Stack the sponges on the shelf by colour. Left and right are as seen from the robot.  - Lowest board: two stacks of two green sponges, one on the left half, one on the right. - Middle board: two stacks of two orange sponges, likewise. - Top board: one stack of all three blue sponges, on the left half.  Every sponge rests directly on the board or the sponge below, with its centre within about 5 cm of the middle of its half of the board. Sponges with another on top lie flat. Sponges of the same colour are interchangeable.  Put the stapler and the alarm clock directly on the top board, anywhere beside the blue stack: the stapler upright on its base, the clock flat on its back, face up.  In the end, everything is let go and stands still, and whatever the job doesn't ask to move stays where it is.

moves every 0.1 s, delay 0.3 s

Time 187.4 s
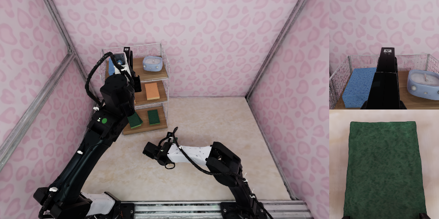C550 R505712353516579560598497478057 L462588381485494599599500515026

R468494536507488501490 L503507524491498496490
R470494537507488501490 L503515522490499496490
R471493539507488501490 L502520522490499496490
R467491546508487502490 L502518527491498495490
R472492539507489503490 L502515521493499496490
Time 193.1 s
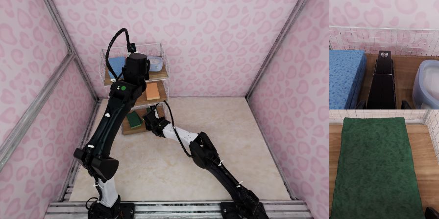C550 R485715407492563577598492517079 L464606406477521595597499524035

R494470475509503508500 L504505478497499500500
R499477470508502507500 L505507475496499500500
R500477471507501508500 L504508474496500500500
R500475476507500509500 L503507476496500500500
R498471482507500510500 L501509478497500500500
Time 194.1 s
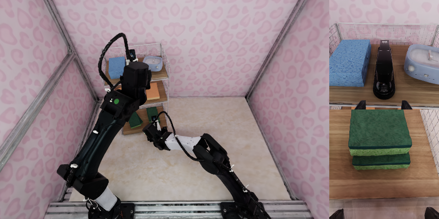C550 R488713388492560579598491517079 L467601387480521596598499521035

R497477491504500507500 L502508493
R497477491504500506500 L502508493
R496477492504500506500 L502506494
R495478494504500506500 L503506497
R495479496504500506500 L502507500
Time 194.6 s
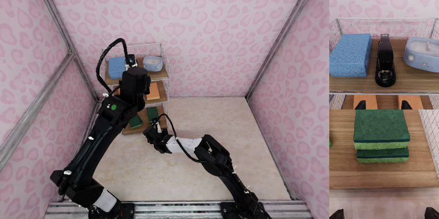C550 R488712385490559580598491518079 L467603383481522596598500519035

R496480497503500506500 L502507502
R497481498503500506500 L502507502
R497480498503500506500 L502507502
R496480498503500506500 L502507502
R495481499503500506500 L502507502
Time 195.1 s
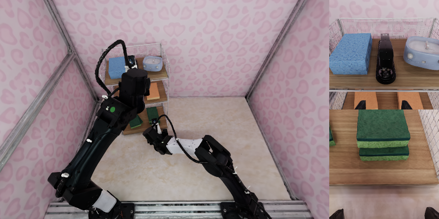C550 R488711384490558581598492518079 L467602381482521596598500519035

R495487499502500504500 L502505502
R498496499 L501502501
R501504499
R502506499
R502506499
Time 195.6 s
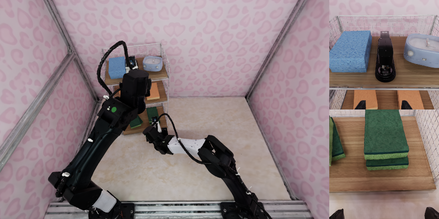C550 R487705384486554583598497518079 L467604381481522596598500519035

R502505500
R501504500
R501504500
R501504500
R501504500
R501504500
R501504500500500499513 L501501501499501500540
R501503500500500499513 L500501501499501500540
R501503500500500499507 L501501501500501500540
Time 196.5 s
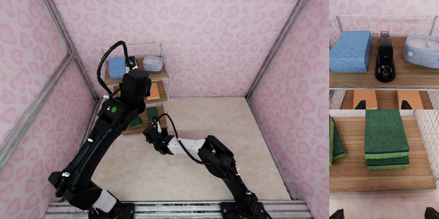C550 R487705383486554583598497518079 L467604381481522596598499519035

R501503500 L501501500500501500520
R500503500 L502501500500501500511
R500503500
R500503500
R500503500
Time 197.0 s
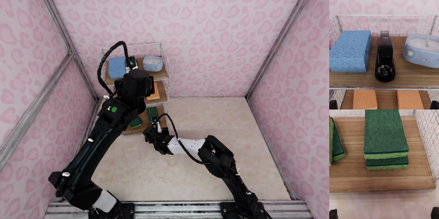C550 R487705383487554583598497518092 L467604381481522596598499519091

R500503500
R500503500
R500503500
R500503500
R500503500
R500503500
R500503500
R500503500
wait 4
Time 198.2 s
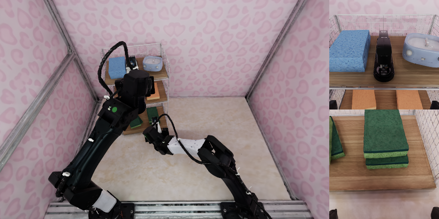C550 R487706383487554583598496518092 L468604382482522596598499519092

hold
hold
hold
hold
hold
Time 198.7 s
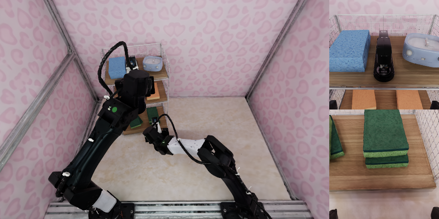C550 R487706383487555583598496518092 L468604382482522596598499519092

hold
hold
hold
hold
hold
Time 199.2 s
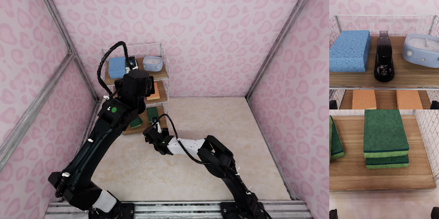C550 R487706383487554583598496518092 L468604381482522596598499519092

hold
hold
hold
hold
hold
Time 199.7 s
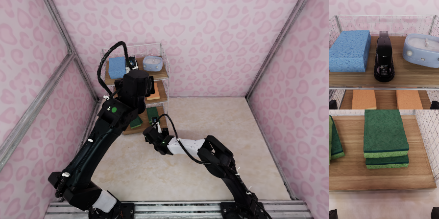C550 R487706383487554583598496518092 L468604381482522596598499519092

done
